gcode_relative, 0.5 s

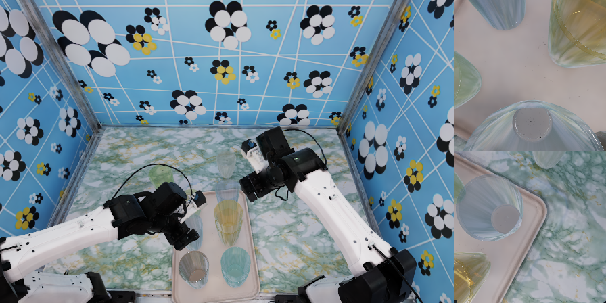R 283 -151 244, 39 26 -88, 57 -82 0, 89. L 188 53 150, 28 -40 -87, -81 -59 1, 84. Camera -132 -79 889, 64 2 -77, 2 -100 -1

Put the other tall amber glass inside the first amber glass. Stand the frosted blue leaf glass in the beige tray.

T1 G91 G1 X38.5 Y-43.9 Z-24.0 A-0.9 B1.4 C-11.0 S87.4
T2 G91 G1 X-0.2 Y6.5 Z7.2 A1.4 B0.7 C-0.1 S93.2
